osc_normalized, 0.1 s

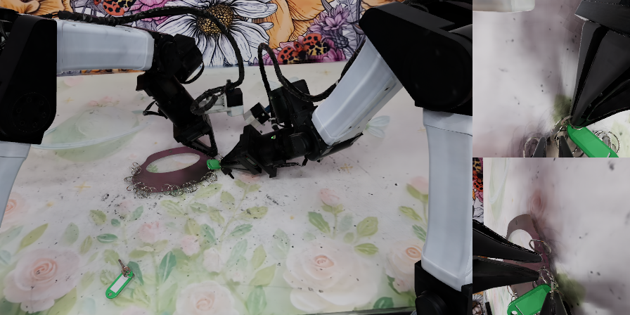R 348 -39 17, 26 80 -54, 9 -58 -81, 2. L 377 -7 28, -14 -46 -88, -97 -11 21, 11. Camera -137 -39 512, 71 -3 -71, -6 -100 -2

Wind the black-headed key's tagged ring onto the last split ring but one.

[0.000, 0.000, 0.000, 0.000, 0.000, 0.000, 1.00, -0.003, -0.002, -0.007, 0.000, 0.000, 0.000, 0.78]
